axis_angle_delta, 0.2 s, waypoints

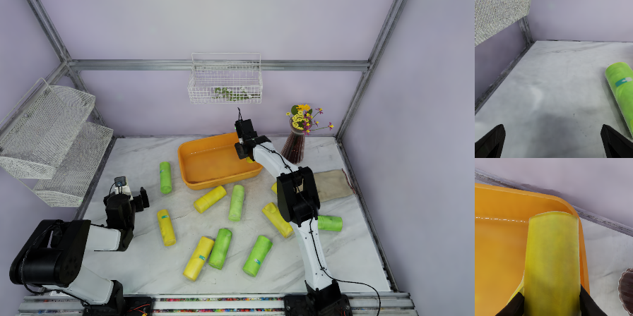R 585 -111 99, 67 -1 -74, 24 -94 23, 40. L 375 346 87, 89 28 -36, 27 -96 -10, 94. Camera -114 -58 883, 63 -1 -77, -1 -100 0

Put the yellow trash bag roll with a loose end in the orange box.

right position: -0.1 -0.3 -4.3; rotation: -0.38 0.92 -0.10 5.0; gripper: 1.6
left position: 0.0 0.0 0.0
